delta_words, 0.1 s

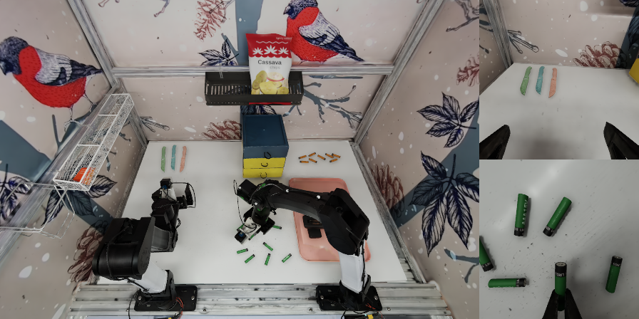R 52 837 330, -15 97 -18, -73 2 69, 9. L -266 760 487, -6 18 98, 100 -2 7, 95. Camera 880, -1 77 64, 100 1 0

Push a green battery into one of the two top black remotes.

R right 35 up 46 away 13 tipaway 2 cw 7 tipright 1 close 9
